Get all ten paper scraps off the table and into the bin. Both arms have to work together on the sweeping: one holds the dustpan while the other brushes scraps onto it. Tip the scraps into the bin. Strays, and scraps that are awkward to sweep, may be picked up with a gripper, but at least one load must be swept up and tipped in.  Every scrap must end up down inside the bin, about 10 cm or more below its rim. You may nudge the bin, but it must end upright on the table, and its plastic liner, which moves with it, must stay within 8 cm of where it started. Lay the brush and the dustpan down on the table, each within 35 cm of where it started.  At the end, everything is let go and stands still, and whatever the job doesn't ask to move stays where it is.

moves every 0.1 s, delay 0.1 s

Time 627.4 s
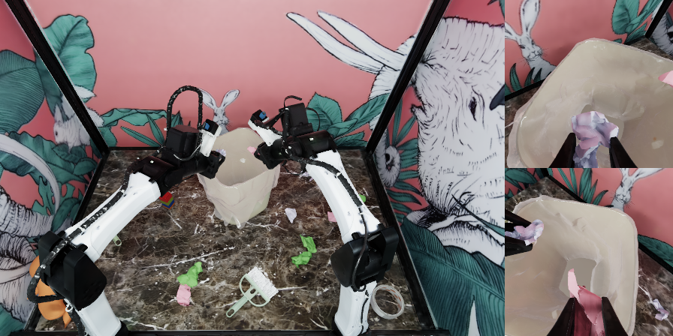C551 R503654393448569551570501571023 L475660392544559568585496447029

R486472512508498506500 L511470515511501497500
R486473510508498506500 L511469516511501497500
R485473510508498507500 L511469516511500497500
R485474510508498507500 L511470516511500497500
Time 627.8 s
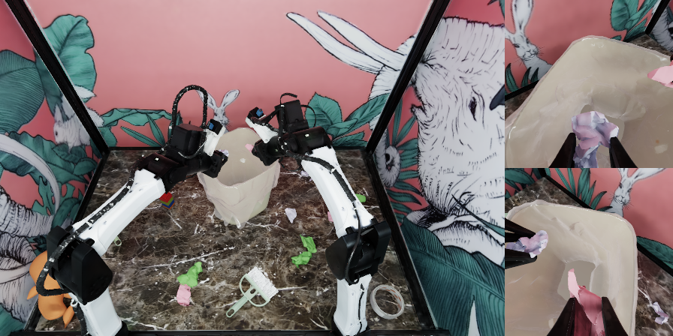C551 R502654395448569551571501571023 L477661394544560566584497446029

R487473508508497507500 L510469514511500496500
R488471507508497506500 L508468512511500496500
R490470505508497506500 L507466511511500496500
R490470504508497507500 L507464511512500496500
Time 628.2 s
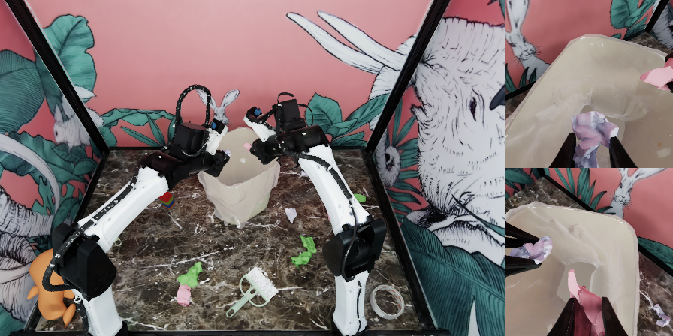C551 R501655397448569551571501570023 L478662395545561565584497446029

R490472503508497507500 L507465511512499496500
R490473503508497507500 L506466511512499496500
R490474503508497506500 L505470510511499496500
R491477502507497506500 L503477509509499497500
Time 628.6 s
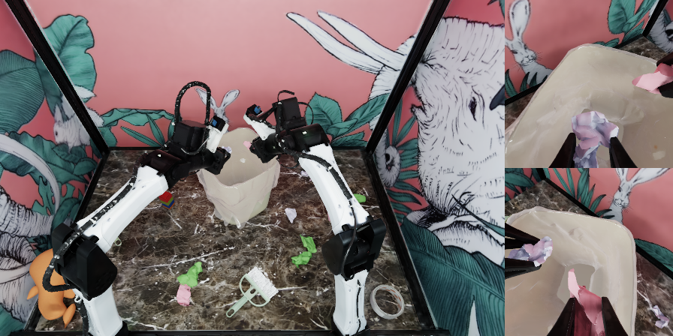C551 R500652397447567552571501571023 L479657396546558567583498445029

R494484501505498504500 L502484507506499497500
R497491500503499503500 L500490505504499498500
R499494499 L500494503
R500496499 L499498501
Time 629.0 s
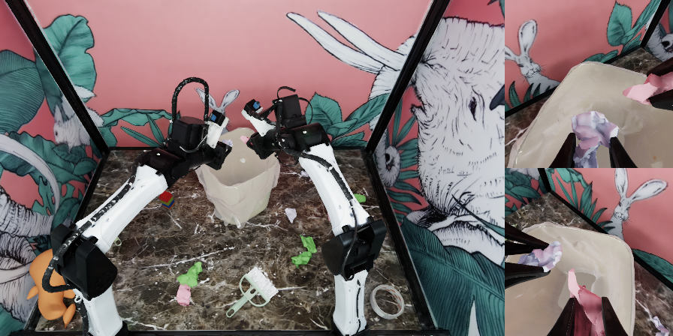C551 R498648398443562554569500572023 L480653397547553571583499445029

R501498498
R502499497
R502499497
R502499497
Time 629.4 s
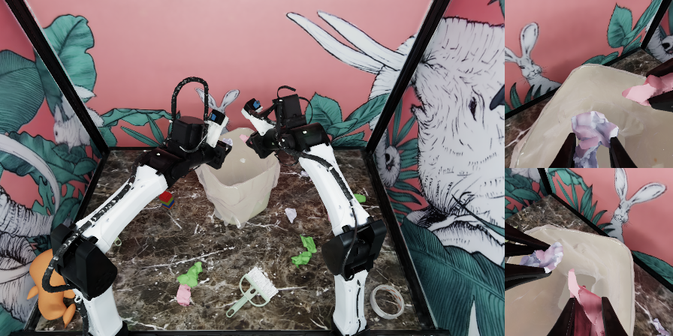C551 R498648398443562554569501572023 L480653398547552571584499445029

R501500498
R501502499
R501503500
R500502501
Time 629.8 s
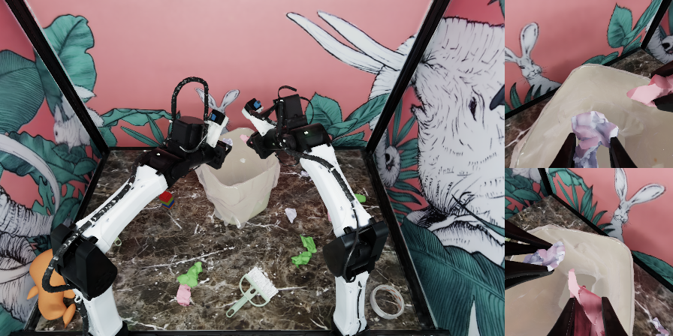C551 R498647398443562554569500572023 L480653398547552571584499445029

hold
hold
R500501501500500499534 L500501500500500500534
R500501501500500499534 L500501499500500500534
R501501501500500499520 L500501499500499500521
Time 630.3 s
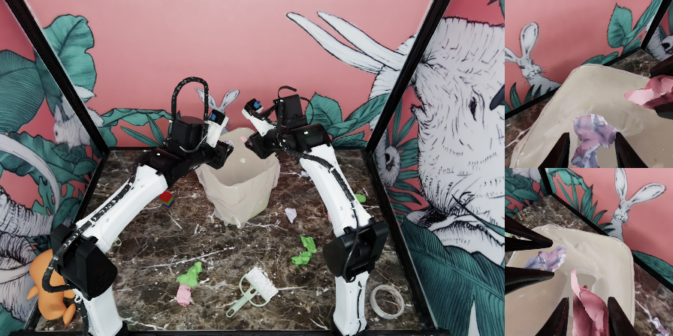C551 R498647398443562554569500572046 L480653398547552571584499445052

hold
hold
hold
R513501499498500499500 L496498489498501501500
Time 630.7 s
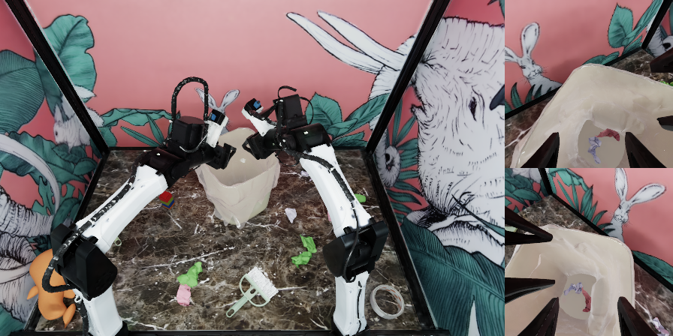C551 R498647398443562554569500572056 L480653398547552571584499445062

R526501498497499498500 L492496478497502501500
R538502495496499497500 L488492466495504501500
R548501495496498497500 L484488457495505501500
R549500491496497497500 L484486454494506501500
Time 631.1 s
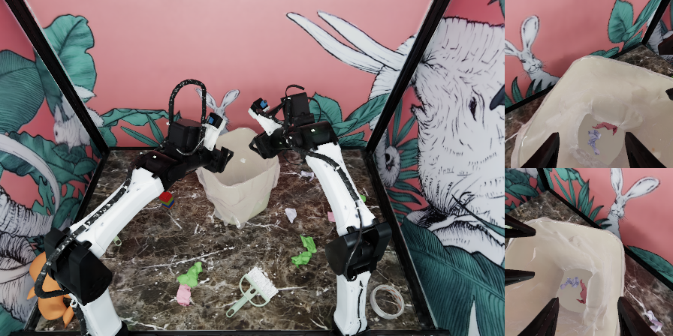C551 R505648398445565553570500572056 L477653393546554570584499445062

R533496488497496499500 L488494464494505501500
R530497487497495499529 L489503464493505503524
R531499486497495499529 L489511462491506504524
R539500486496495498515 L487514455490506505513
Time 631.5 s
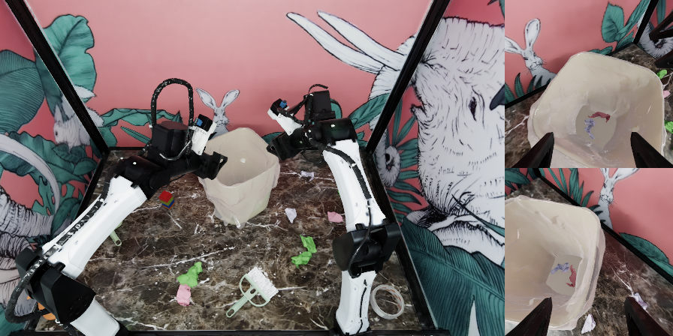C551 R518649398447568551570501572077 L473648383548556568582497443080

R533501488497496499500 L490508463493506503500
R531504489497495499500 L490508462494506503500
R530513489495494498500 L490512461493507503500
R536516489494495498500 L489519457491507505500
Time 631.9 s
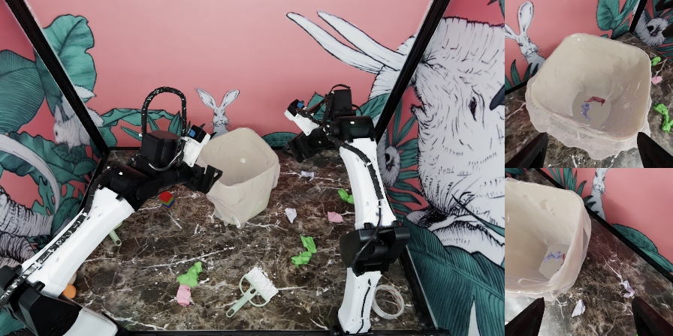C551 R531650396449571549569499573085 L468650371549560563580496441086

R530514492494496499500 L492515465493506504500
R528521494493496499500 L492517466493507504500
R527527495492495498500 L491522465493507504500
R532534495491494498500 L489528460492507505500
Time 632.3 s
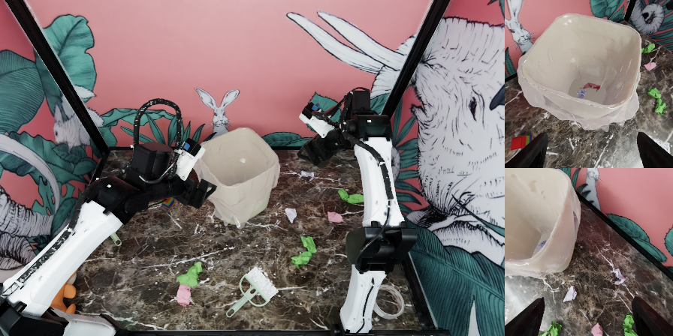C551 R541651395452574548568498573085 L466652363550564559579496438086

R527530496492496499500 L492522467493506504500
R526531496492496499500 L493522469494506504500
R524532496492495499500 L493527470494506505500
R529539496491495498500 L491535466493507506500
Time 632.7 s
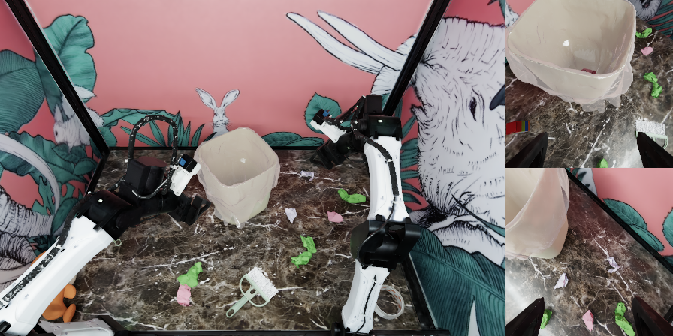C551 R551657395455577544567497574085 L462658354549568554577495436086

R525536497491496500500 L494526474494506505500
R524538496491496499500 L494526476494506504500
R523540495490496499500 L494530476494506505500
R527546496489496498500 L493538471493506506500
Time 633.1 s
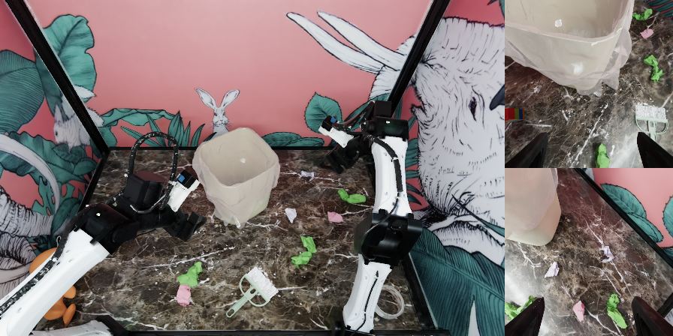C551 R559664396457580541565496576085 L460666347548572550575496434086

R523543495489497499500 L495528477495506504500
R524545495489497498500 L496527480496505504500
R524545494490497497500 L495530482497505504500
R528550494489497496500 L494537479496505505500
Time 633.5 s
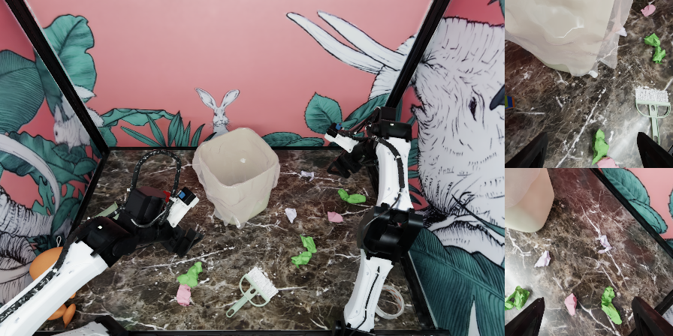C551 R566672398458583537563497578085 L457675341546576545573496431086

R524546494489498497500 L495528484497505504500
R524547495490498497500 L496526486498505504500
R525548495490497497500 L496529487498505504500
R528551495490497496500 L494537483497505505500
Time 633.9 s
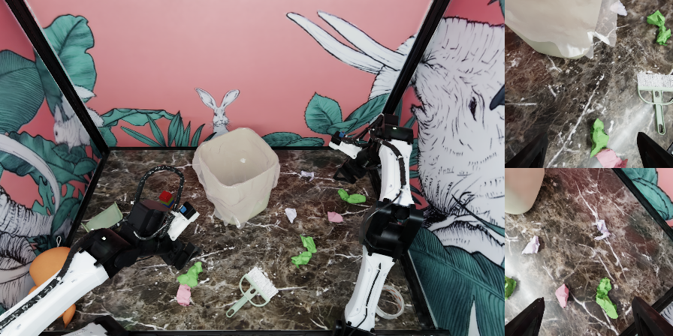C551 R573682398462587532561497579085 L455685336545580541571497429086

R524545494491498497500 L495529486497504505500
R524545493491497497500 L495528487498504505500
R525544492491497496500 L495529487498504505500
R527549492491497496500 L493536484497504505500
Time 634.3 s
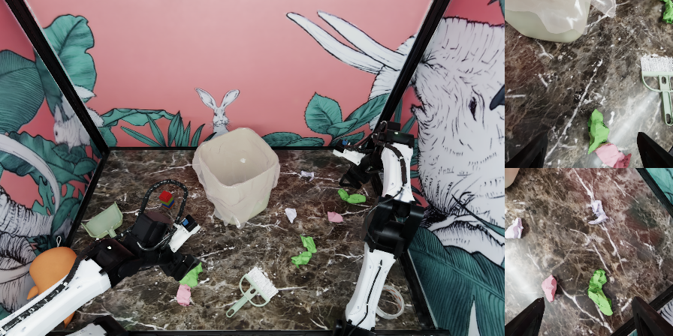C551 R580692399465589528559497581085 L454694331543582537568497427086

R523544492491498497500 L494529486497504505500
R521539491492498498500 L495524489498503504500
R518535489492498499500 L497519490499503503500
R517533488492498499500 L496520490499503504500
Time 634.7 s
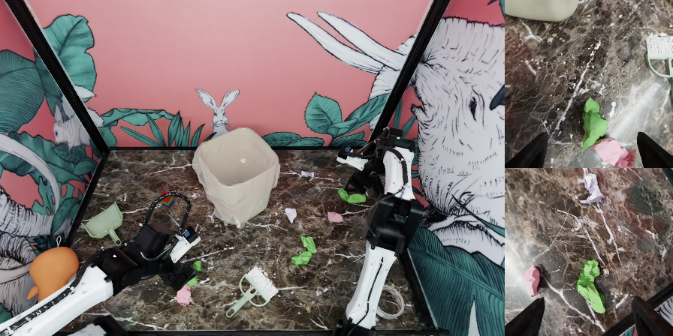C551 R587700400469592526557496582085 L452703327540585534567498426086

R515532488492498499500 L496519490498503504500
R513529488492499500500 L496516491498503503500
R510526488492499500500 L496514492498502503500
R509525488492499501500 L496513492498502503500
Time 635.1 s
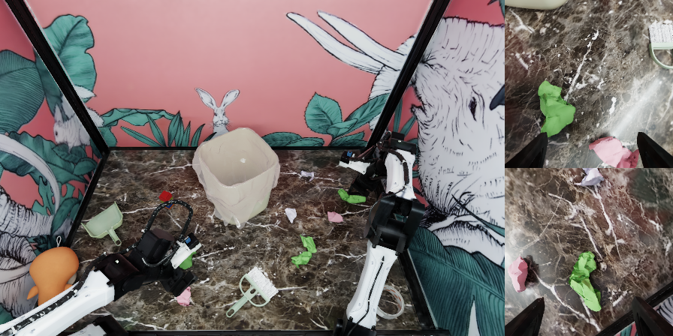C551 R591705400472593524555495583085 L451708325539586533566499425086

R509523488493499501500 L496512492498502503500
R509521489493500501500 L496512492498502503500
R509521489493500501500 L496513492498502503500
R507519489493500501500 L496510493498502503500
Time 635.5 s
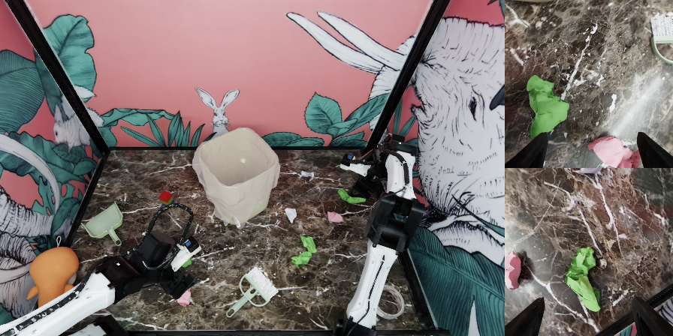C551 R593708400473593523554496584085 L451710324539586533565499424086

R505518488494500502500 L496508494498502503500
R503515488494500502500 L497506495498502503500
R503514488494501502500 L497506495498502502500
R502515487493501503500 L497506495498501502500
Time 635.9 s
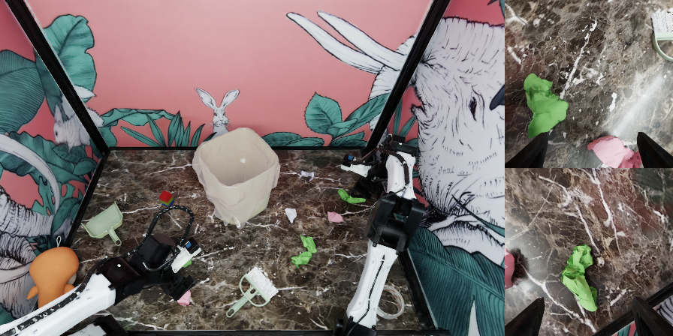C551 R594709400474594523554495584085 L451711324539586533565500424086

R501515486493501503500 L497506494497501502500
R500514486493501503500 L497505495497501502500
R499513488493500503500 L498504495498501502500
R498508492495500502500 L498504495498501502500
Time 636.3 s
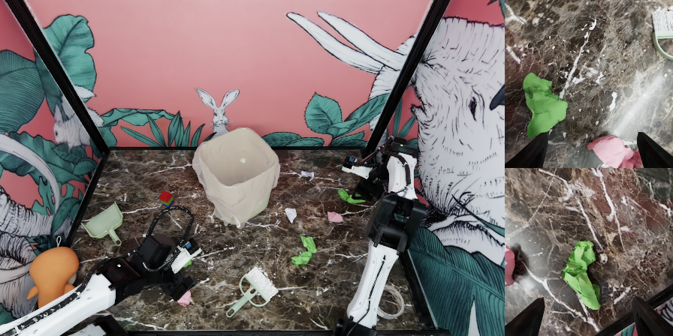C551 R595711398473594520555498584085 L451711324538586532564500423086

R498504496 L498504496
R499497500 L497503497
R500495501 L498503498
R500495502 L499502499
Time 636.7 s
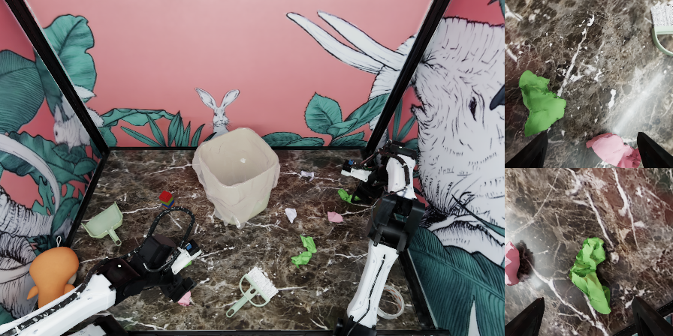C551 R594714396471594516554503584085 L450712323538587531564500423086

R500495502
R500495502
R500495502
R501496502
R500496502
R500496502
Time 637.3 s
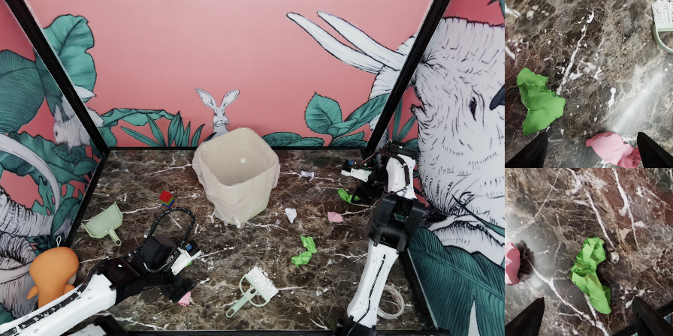C551 R595714396471594516554502584085 L450712322537588530564500423086

R500497501
R500497501
R500497501
R500497501
R500497501
R500497501
R500497501
R500497501
R500497501
R500497501
R499502502 L495499511500500500506
R499506502 L489499523500500500506
R498512502 L486499535
R497518501 L489494542502503497500
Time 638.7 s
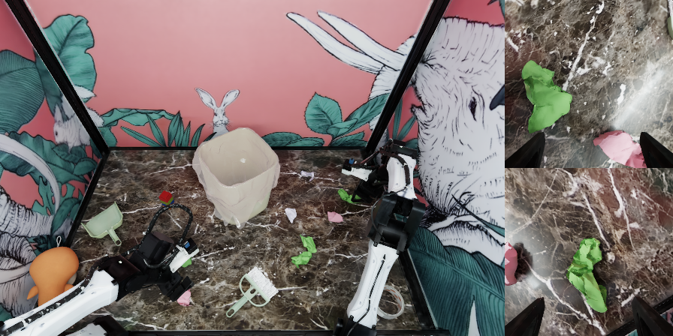C551 R595713397472594518554500584085 L446715325534590529566499425091

R496521500 L494489546505505496500
R495525501 L502500540506506495500
R494528502 L508513532506507495500
R494528502 L513520522505506496500
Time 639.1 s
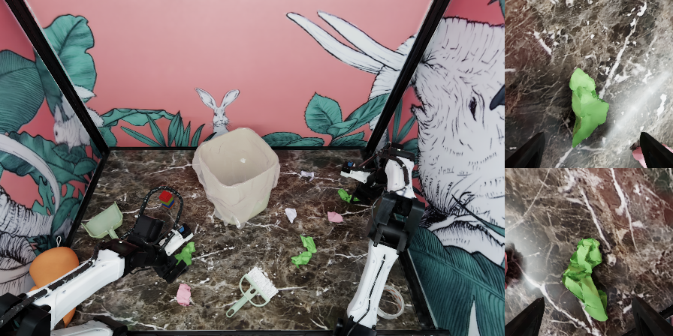C551 R595718398472594518555500584085 L442719337533590528567498425092

R494527502 L513521517505505496500
R495525501 L512516512505503496500
R495524499 L510511510505503496500
R496523498497500501494 L509505508504502496494
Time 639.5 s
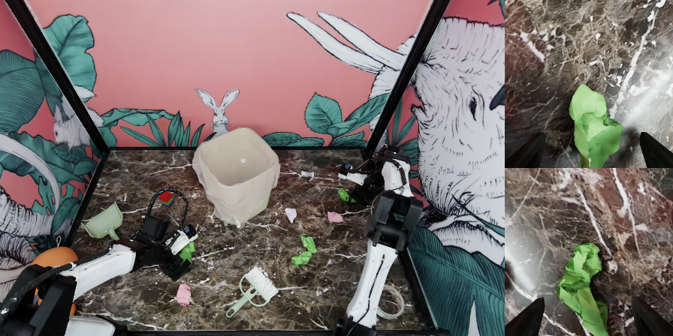C551 R594721399473594520554498584085 L443726340534590528565499424092

R495523497497500501494 L508503505503502496494
R496522496496500502489 L506503501501502497489
R495520495496500502489 L504503498500502498489
R495518496496500502489 L503503497499502499489
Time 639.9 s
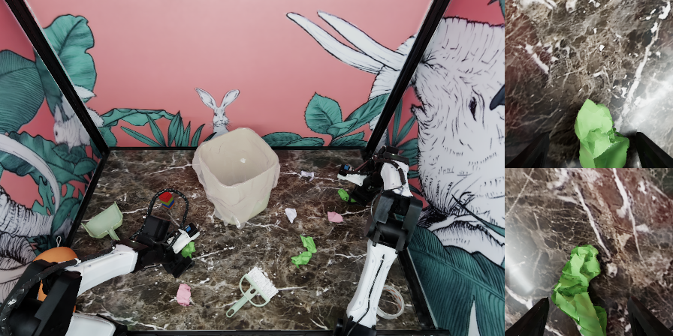C551 R594722400473594521554497584071 L445726343536588531565500424078

R495518495496500502489 L503503497499502499489
R495518495496500502489 L502503497499502499489
R496517495496501502489 L502503496499501499489
R497515496496501502489 L501503496499501500489
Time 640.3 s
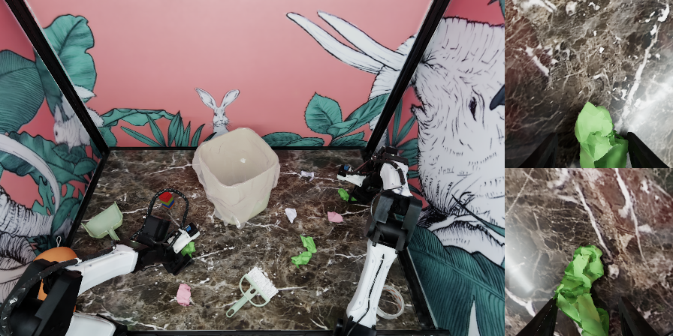C551 R594723399473594520554498584056 L445726343537587532565500424064

R498512497497501501489 L501503496498501500489
R498509498498500501489 L500503496498501500489
R499503499499500501489 L500503496498501500489
R500501499500500500489 L500503495498501500489
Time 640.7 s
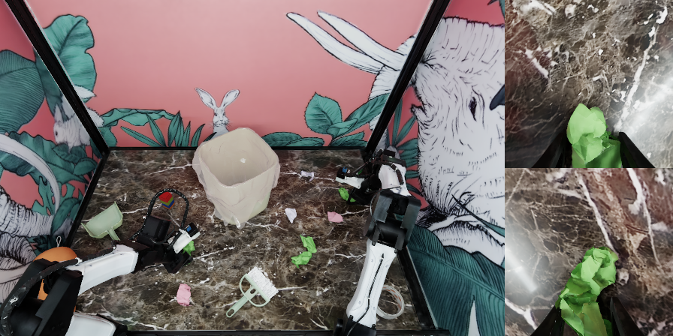C551 R593726399472594518555500584040 L445726343538587532564500423047

R500501499500500500489 L500503495498500501489
R500501499500500500489 L499503495498500501489
R500501499500500500494 L499503495498500501489
R500501499500500500494 L498503496498500501489
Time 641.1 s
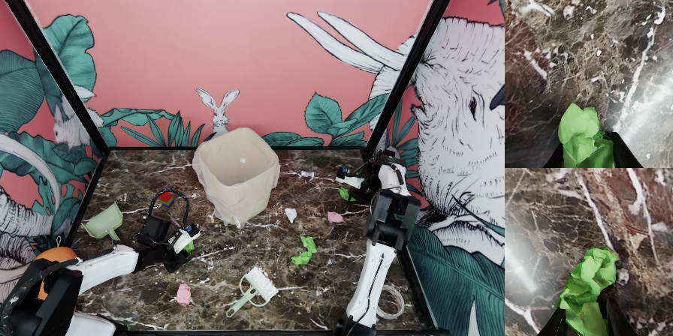C551 R593726399472594518555500584035 L446726343538587532564500423036

R500501499499500500494 L498503496498500501494
R500501499500500500504 L498503496498500501494
R502488498 L496492494498500501494
R504476496 L493481492498500501504
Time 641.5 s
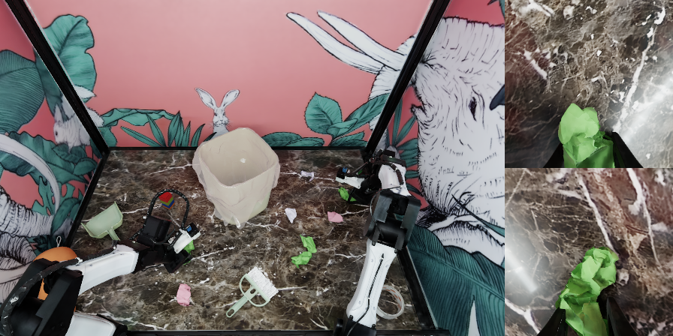C551 R593726399472594518555500584035 L445726343538587532564500423036

R498454497502501501500 L491461491499499500500
R491433499505501502500 L491442498503499497500
R475421505510503504500 L498426513510497493500
R477429505511503503500 L501441518510497493500
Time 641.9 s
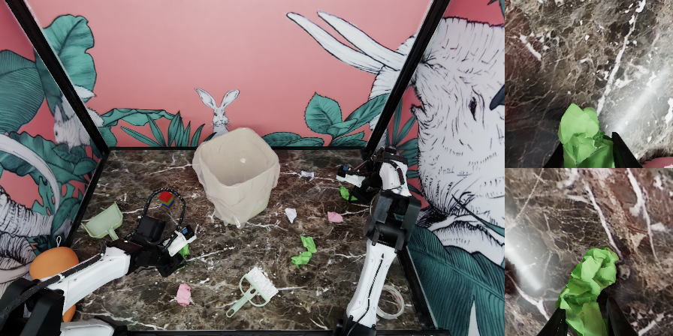C551 R592721397471594516556503583035 L443718338537589528564498423036

R464428509514504505500 L505444518511497493500
R456433510515505508500 L505441519511495491500
R450433513517506509500 L506426526515493489500
R448425518520507510500 L508414532518493486500
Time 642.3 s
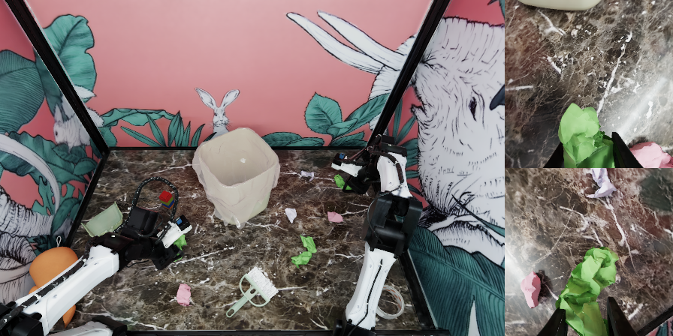C551 R582706398469592525558498581035 L443705340539586533565499424036

R465437517518506508500 L506433526515494489500
R466434518518506508500 L506436524513494489500
R463435517517506509500 L507434524513494489500
R457428516518507510500 L509420530516493488500
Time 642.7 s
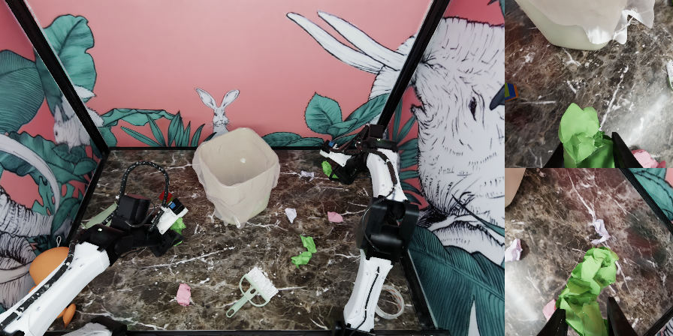C551 R568691403465585538564492577035 L445689346544579542569500428036

R465437512516505508500 L508433527515494489500
R462431512517505509500 L510436528513494490500
R462430512517506509500 L511437530512494490500
R456424513517507510500 L516426539514493489500
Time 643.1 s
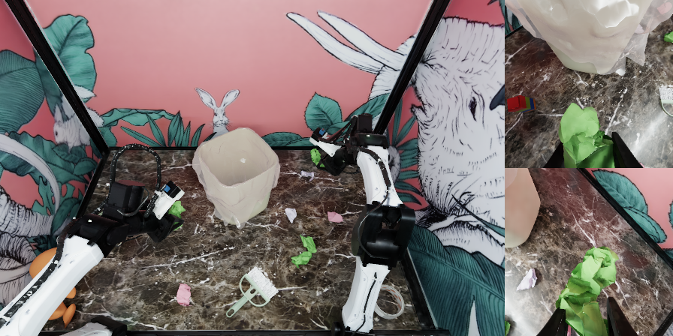C551 R556679405462580547568490573035 L447675352547573550573500432036

R465432510516505508500 L513436532514494491500
R465424511518506508500 L514438532513493491500
R464420510519507508500 L516440537512492492500
R475428510517507506500 L513446534512493493500
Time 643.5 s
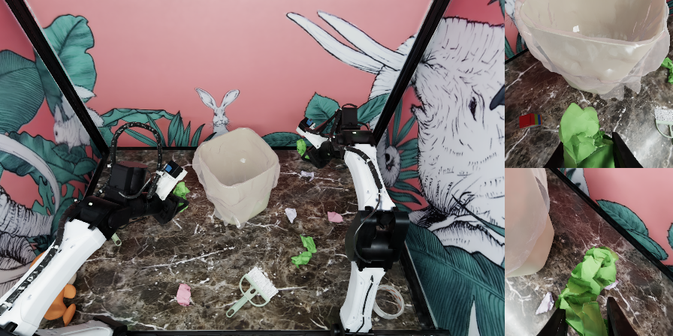C551 R542670407458574552571492569035 L453663360549568554575499434036

R468423508518507507500 L515443538513493493500
R469426506517507507500 L514448536512493494500
R468426505518507508500 L518445541512493494500
R466427503518507508500 L518449540511493494500
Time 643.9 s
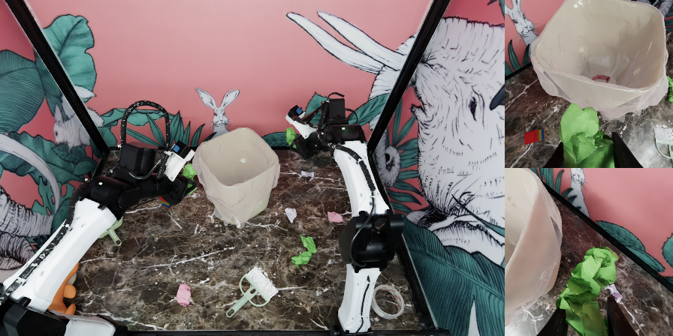C551 R532661409456569557574492567035 L458656369549566557577499436036

R478436503516506507500 L510457530510494495500
R478436501516507507500 L511461530509494495500
R475436500517507508500 L513463532509494495500
R469436498517508510500 L518462539509494495500
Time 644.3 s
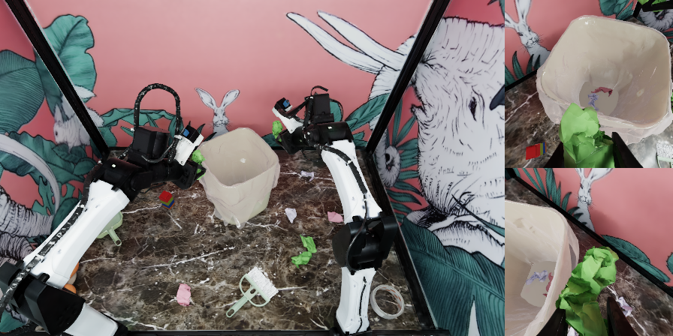C551 R520654409456565561577493563035 L464652378547565559579498439036

R475438498517506509500 L513465531509494496500
R475444494518507510500 L512470531508494496500
R475452490518508512500 L513473532508494496500
R473458488518509513500 L516473537508494496500
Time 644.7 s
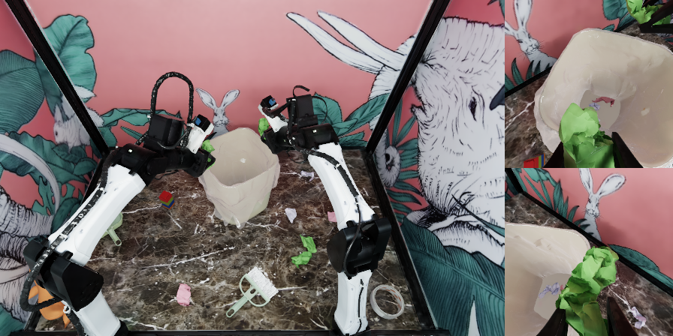C551 R510651406454562564579495561035 L469652386546566559580498440036

R477455493518507512500 L512475531508495496500
R485456498519507512500 L508478526508495497500
R494460500519507512500 L505477521508495497500
R498465498517507511500 L505475522509495496500
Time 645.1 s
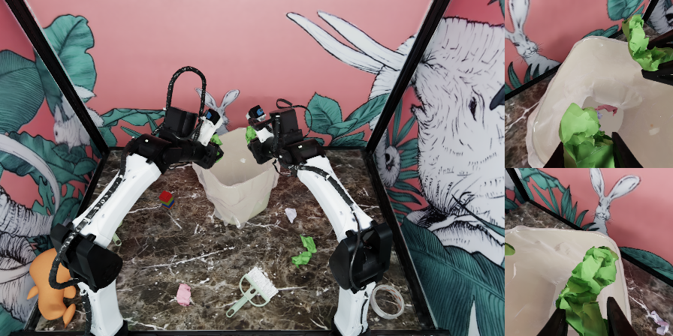C551 R501656401454558568582499557035 L474655394543568559581498442036

R498461499517505510500 L506475521509496496500
R494456500518504510500 L504476519509496496500
R496454500518503509500 L504474517509496496500
R498455500517503509500 L503473515509496496500
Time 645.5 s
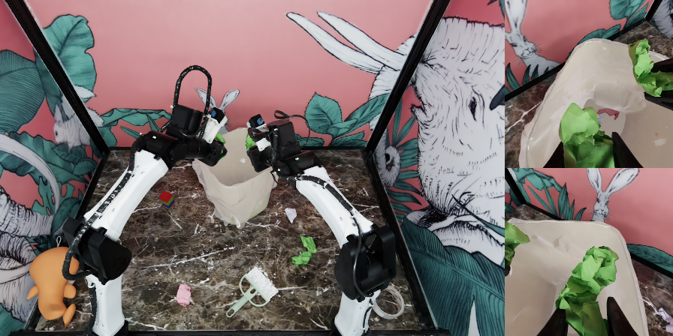C551 R499660399454555570584500555035 L476657397542570558582498443036

R498455501516503509500 L503471516510496495500
R498457500516503508500 L503472516510496495500
R497457500515503508500 L503473516509496496500
R499456500515502507500 L502471515510497496500
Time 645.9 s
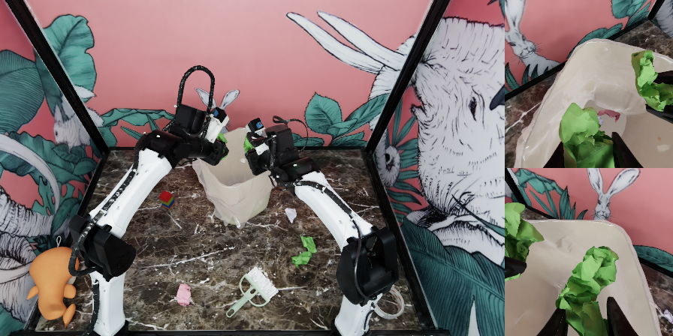C551 R498661398454553571584501554035 L477658399542570558582498443036

R501453502515502507500 L501470513510497495500
R502452503515502507500 L500470510510497495500
R502452503514502507500 L499470510510497495500
R502453503513502506500 L499470510510497495500
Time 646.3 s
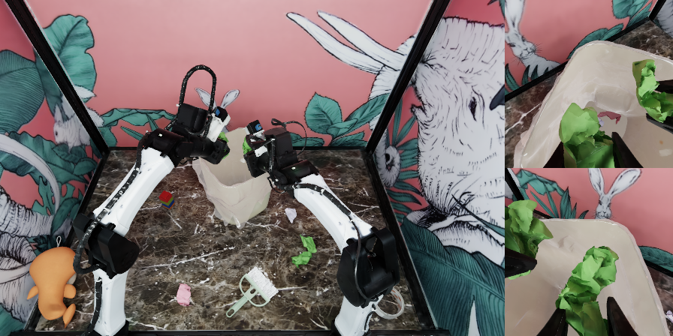C551 R498661398453552572584501554035 L477658400541570558582498443036

R502454503513502506500 L500470510510497495500
R502457502512502506500 L500470509510497495500
R501465503510501505500 L500472508509498496500
R500479503506501503500 L500478505507499497500
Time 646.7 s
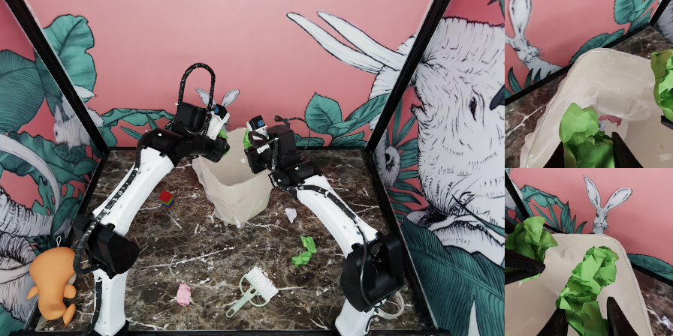C551 R498653397453544576585500553035 L477656401542567561583499445036

R499491504503500501500 L499485502504500498500
R499499503 L499492500
R499502502 L499496499
R499504502 L499497499
